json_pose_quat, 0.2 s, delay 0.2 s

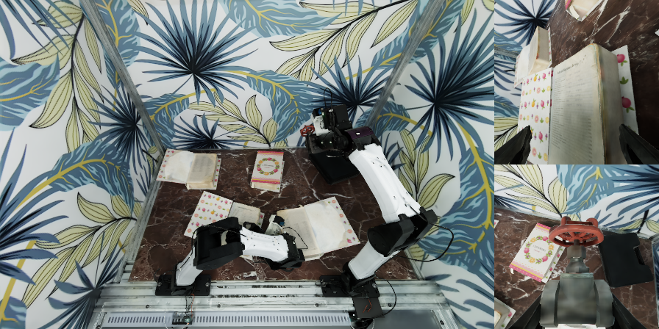R 424 -193 335, 70 9 -71, 21 -98 7, 58. L 183 44 83, 77 41 -49, -17 -61 -77, 89. Camera -140 45 879, 64 3 -77, 1 -100 -3
{"right": {"position": [0.424, -0.193, 0.335], "rotation": [0.006, -0.919, -0.111, -0.379], "gripper": 0.058}, "left": {"position": [0.183, 0.044, 0.083], "rotation": [0.359, -0.825, 0.256, -0.353], "gripper": 0.089}}

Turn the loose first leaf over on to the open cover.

{"right": {"gripper": 0.017}, "left": {"position": [0.194, 0.056, 0.089], "rotation": [0.379, -0.826, 0.247, -0.337], "gripper": 0.090}}
